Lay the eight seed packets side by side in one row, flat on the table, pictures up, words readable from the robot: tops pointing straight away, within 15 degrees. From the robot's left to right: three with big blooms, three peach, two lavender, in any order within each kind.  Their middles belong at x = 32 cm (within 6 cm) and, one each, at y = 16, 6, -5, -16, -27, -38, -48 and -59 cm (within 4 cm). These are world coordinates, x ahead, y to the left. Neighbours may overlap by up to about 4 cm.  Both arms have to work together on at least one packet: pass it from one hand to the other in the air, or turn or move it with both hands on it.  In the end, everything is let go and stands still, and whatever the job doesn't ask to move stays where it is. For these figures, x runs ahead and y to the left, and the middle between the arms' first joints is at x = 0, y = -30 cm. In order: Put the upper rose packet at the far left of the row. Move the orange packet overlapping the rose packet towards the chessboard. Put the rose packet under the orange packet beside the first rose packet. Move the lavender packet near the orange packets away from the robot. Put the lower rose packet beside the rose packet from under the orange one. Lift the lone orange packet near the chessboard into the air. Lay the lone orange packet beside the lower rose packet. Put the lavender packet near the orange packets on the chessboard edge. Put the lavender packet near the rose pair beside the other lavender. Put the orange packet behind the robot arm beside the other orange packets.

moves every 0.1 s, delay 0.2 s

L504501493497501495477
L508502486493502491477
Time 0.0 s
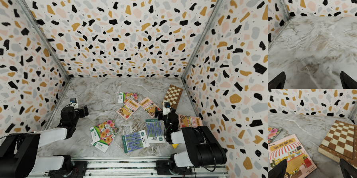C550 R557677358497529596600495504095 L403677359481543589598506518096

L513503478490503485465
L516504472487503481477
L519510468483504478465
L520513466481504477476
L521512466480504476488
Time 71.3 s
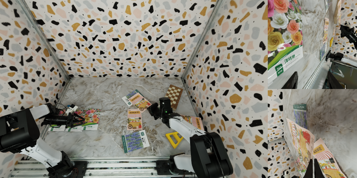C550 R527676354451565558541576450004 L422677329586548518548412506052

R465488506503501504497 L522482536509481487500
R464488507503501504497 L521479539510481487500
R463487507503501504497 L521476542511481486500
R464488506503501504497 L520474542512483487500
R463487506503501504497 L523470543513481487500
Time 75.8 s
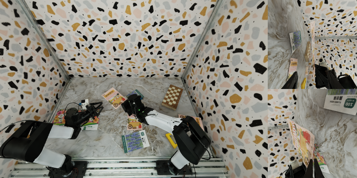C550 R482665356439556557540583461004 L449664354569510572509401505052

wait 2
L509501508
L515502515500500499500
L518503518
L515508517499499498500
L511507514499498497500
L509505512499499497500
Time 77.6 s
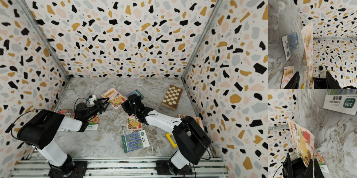C550 R482665356439556557540583461004 L459664364569508572508400504041

L501505500
L501505500
L501505500
L500505500498500499478
L500502500499500499478
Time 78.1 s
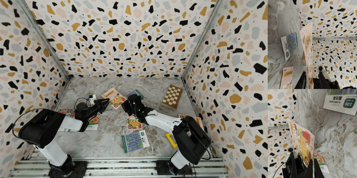C550 R482665356439556557540583461004 L459665365569507572507400504023

L500501499500500500493
hold
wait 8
R500500500500500500523
R500500499500500500523
R502498498500500500518
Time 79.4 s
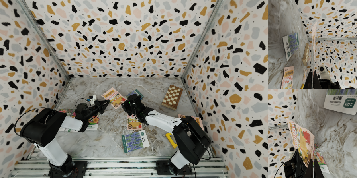C550 R482665356439556557540583461008 L459666365569508572506400505003

R504495496 L500503500
R509488492 L500504500
R513481488 L500504500
R516472484 L497507495496504504498
R517470483503499501500 L493509490495509507498
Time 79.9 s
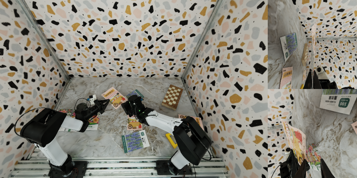C550 R484667354440558556541582460025 L459664365569506572506400503003

R516478488505496497500 L490510484494515511498
R515487493507493493500 L487509480493520513498
R512498500510489488496 L489512475492523515498
R510503504513486485500 L491514473491526515498
R507502506515483484494 L492515471491527515498
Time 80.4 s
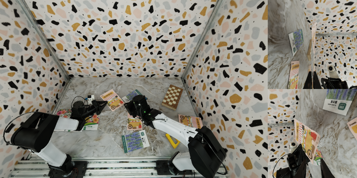C550 R490659350440556557545582466025 L455667362575517564516402507003

R506503508516482484500 L491517468490528515498
R505505509517481483500 L490517465489528515498
R504506510517481482500 L489516462488528515498
R503505510517481482500 L488514460488527514498
R503503511518481483500 L488517458486527514498
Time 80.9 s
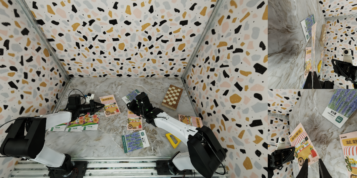C550 R493662352442559555565575489019 L451671356583538541539408507003

R503501512518481483500 L488521457485525512498
R502499514519480484500 L488521457485523511498
R501498514519480484500 L490520463487517508498
R501496515519480484500 L492519471490512506498
R501495515519480484500 L494517480492507503498
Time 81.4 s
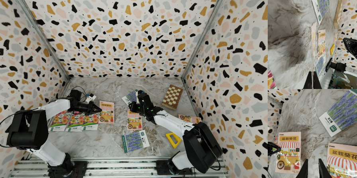C550 R497668354444563553581555520019 L446677346582557510557418500003

R501495515519481484500 L496515487494504501498
R501497515519481484500 L497511492495502500498
R501498514518481484500 L497509493495500499498
R502498515518481484500 L497507493495500499498
R502497516519481485500 L498506493495499499498
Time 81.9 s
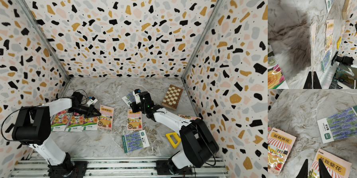C550 R499670358446565553583533545019 L446682343580560504560420497003

R502497516519480485500 L496509493494499499498
R501497516519480485500 L495512493494499499498
R500496517519480485500 L494515493494499499514
R500495517520480485500 L493517493494500499508
R500494517520481485500 L494517493495500498506
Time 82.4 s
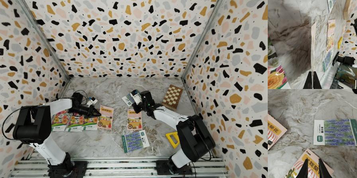C550 R502675361449567553573502568019 L445685343580560504560420498005

R501495517520481485500 L494516493495500498500
R501494519520481485500 L496513493495499498500
R501494520520481485500 L497511493495499498500
R501495520520481485500 L498507493495500498500
R501495520520481485500 L498505493495500498500
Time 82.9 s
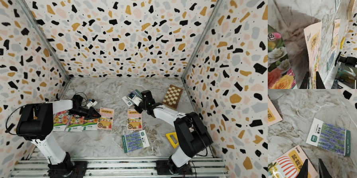C550 R505677364451568554556477580019 L443690343580560504560420498011

R502495520520481485500 L491502493495499498500
R502495520520482485500 L484499493495499499500
R502495520521482485500 L476493493494499498500
R502496520520482485500 L472487492494500498500
R503496521520482485500 L476477492494501498500
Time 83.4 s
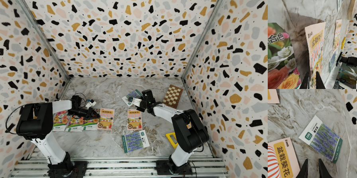C550 R507680368452568555529452583019 L440691343580560505560420497011

R504497521520482485500 L481470489493501498500
R503496521520482485500 L491472486492502498508
R502496520520482485500 L496475486492501498508
R502496520520482485500 L499481487493501498500
R502496520520482484500 L499484489495500498500
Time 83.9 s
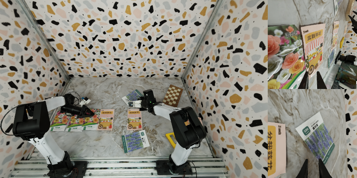C550 R510683372453567558498434575019 L432685344579561505561421498017

R503498520520483485500 L499486492496500498500
R502499519519484486500 L499487493496499498500
R501501517515488490500 L499488494496499498500
R500503514511492494500 L499488495497499498500
R499504511508495497500 L499489495497499498500
